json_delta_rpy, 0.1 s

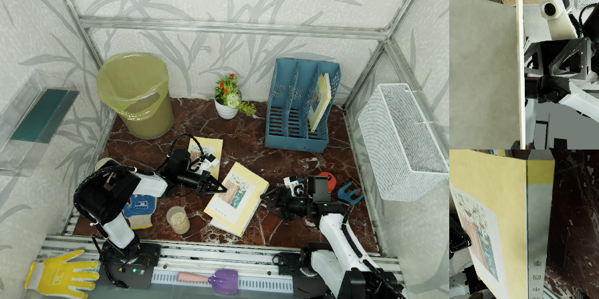R 179 -157 105, 24 83 -50, -23 -45 -86, 62. L 209 -1 118, -18 -96 -20, -10 -18 98, 2. Camera -143 -29 938, 54 3 -84, 6 -100 0

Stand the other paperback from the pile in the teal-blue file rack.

{"right": {"position": {"x": 2.1, "y": 9.3, "z": -5.6}, "rotation": {"roll": 0.0, "pitch": 0.4, "yaw": 0.2}}, "left": {"grip": 0.00}}
